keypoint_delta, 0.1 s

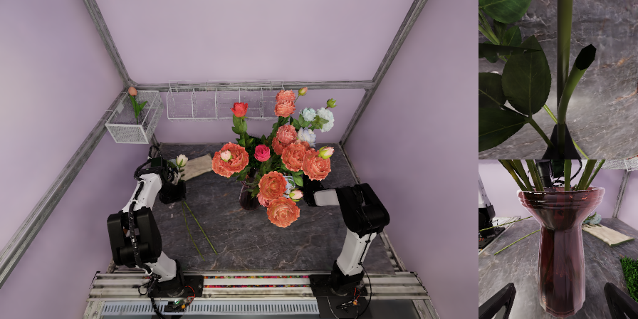R 128 743 468, -100 7 0, 0 2 100, 93. L -253 773 437, 29 94 19, 94 -32 14, 0. Camera 878, -1 76 65, 100 1 0

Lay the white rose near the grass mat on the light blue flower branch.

R500500500500501497501499506 L492523503488507474497503473
